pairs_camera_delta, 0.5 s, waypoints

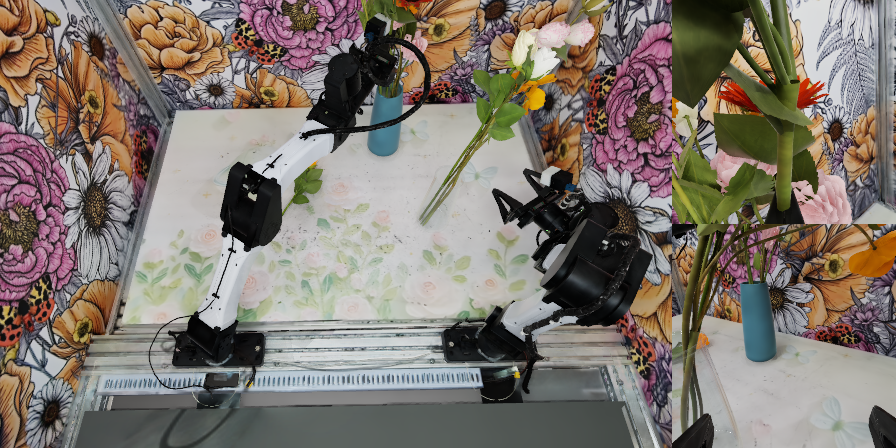R 400 -90 840, -54 -73 41, 84 -48 25, 95. L 118 -402 799, 54 -83 15, 84 51 -16, 0. Camera 888, -2 -48 -88

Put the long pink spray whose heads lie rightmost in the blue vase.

R: rotation rx=+0.0 ry=+0.1 rz=+0.0 grip=-1 | L: position x=+25 y=+5 z=+48 rotation rx=-6.2 ry=-4.9 rz=+3.8 grip=-1
